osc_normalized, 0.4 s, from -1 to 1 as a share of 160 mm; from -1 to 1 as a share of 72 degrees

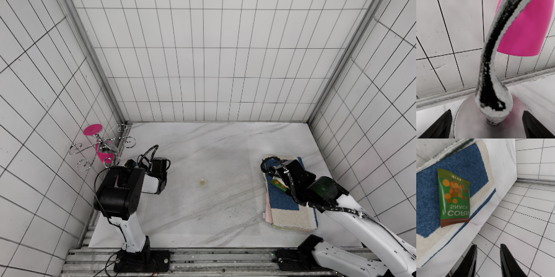R 236 -284 218, 65 -38 -65, 57 -32 76, 27. L 327 425 90, 29 94 -19, 95 -30 -2, 78. Camera -126 63 879, 65 -1 -76, -1 -100 0

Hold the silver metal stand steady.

[0.000, 0.000, 0.000, 0.000, 0.000, 0.000, 0.40, 0.069, 0.162, -0.033, -0.007, 0.003, 0.059, -0.70]
